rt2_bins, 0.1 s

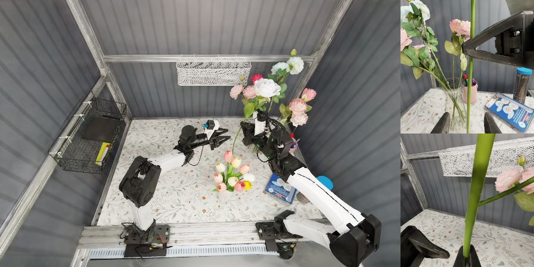R 355 -134 364, 89 45 -6, 44 -89 -12, 2. L 353 -70 299, 17 -98 11, -98 -18 -6, 35. Camera -122 65 891, 63 -2 -78, -3 -100 0

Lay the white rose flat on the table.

0 128 128 128 128 128 128 255 130 126 127 130 129 130 162
